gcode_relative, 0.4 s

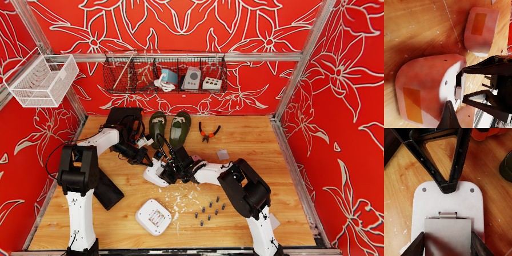R 357 82 50, 31 66 -69, 90 -43 0, 53. L 386 144 66, -14 -70 -70, -30 -64 71, 0. Camera -110 -45 873, 67 0 -75, 0 -100 0

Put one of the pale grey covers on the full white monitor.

T1 G91 G1 X-1.4 Y0.5 Z0.1 A-0.2 B-0.3 C0.3 S70.4
